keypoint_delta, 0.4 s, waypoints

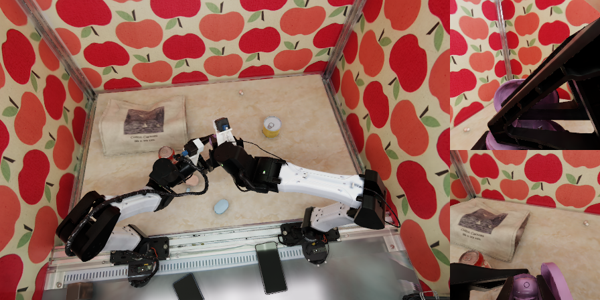R -40 696 421, -42 35 84, 90 6 43, 20. L -40 727 413, 81 -17 56, 58 10 -81, 59. Camera 977, -2 88 48, 100 2 0

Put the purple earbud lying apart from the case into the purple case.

R500500500487498494514500507 L500500500491499511507501489
